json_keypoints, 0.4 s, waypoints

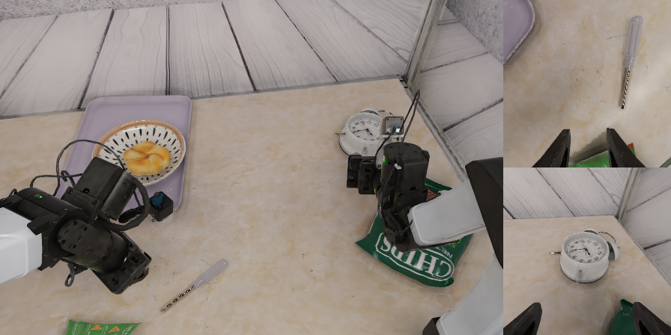R 391 -341 101, 90 -25 -36, -24 -97 8, 88. L 228 138 103, 25 -19 -95, -78 -62 -8, 34. Camera -123 0 718, 65 -10 -75, -16 -99 0
{"right": {"points": [283.4, -311.1, 144.7, 404.0, -288.8, 97.0, 378.3, -393.5, 105.7]}, "left": {"points": [198.3, 161.0, 217.3, 207.1, 121.5, 101.1, 249.3, 155.2, 105.5]}}

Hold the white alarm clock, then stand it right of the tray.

{"left": {"points": [183.7, 129.3, 216.0, 173.1, 95.7, 98.2, 218.0, 124.2, 98.1]}}
